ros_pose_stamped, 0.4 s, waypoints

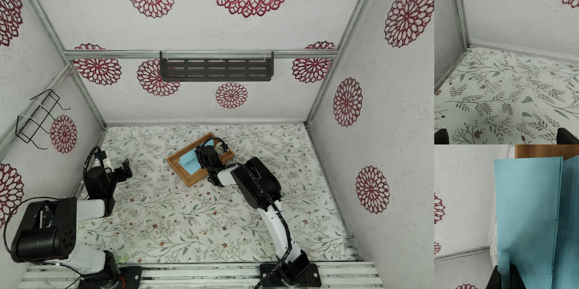R 522 22 64, 86 39 -31, -25 -20 -95, 8. L 399 363 121, 94 15 -29, 18 -98 9, 92. Camera -134 -55 875, 64 -1 -77, -1 -100 0
right_pose: {position: {x: 0.5215, y: 0.0223, z: 0.0640}, orientation: {x: -0.697, y: 0.412, z: -0.336, w: 0.481}}
right_gripper: {position: 0.0082}
left_pose: {position: {x: 0.3990, y: 0.3632, z: 0.1209}, orientation: {x: -0.797, y: -0.100, z: -0.595, w: 0.019}}
left_gripper: {position: 0.0922}

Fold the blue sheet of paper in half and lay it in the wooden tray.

right_pose: {position: {x: 0.5190, y: 0.0209, z: 0.0837}, orientation: {x: -0.690, y: 0.405, z: -0.339, w: 0.495}}
right_gripper: {position: 0.0000}
left_pose: {position: {x: 0.3990, y: 0.3633, z: 0.1211}, orientation: {x: -0.797, y: -0.100, z: -0.595, w: 0.019}}
